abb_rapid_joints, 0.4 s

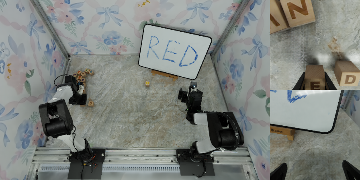R joints 4 89 21 44 12 0, 383 -315 80, 90 -15 -41, -13 -99 8, 93. L joints 15 100 63 -46 2 14, 316 381 35, 11 0 -99, 0 -100 0, 29. Camera -104 12 972, 48 2 -88, 1 -100 -2
T_ROB_R: MoveAbsJ [3.9,89.4,21.1,44.3,12.1,0.1], vmax, fine, tool0;
T_ROB_R: g_MoveTo 93.4;
T_ROB_L: MoveAbsJ [15.4,99.8,62.7,-45.9,1.6,14.4], vmax, fine, tool0;
T_ROB_L: g_MoveTo 29.1;

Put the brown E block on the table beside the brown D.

T_ROB_L: MoveAbsJ [15.0,100.1,62.3,-44.3,1.5,14.4], vmax, fine, tool0;
T_ROB_L: g_MoveTo 0.0;
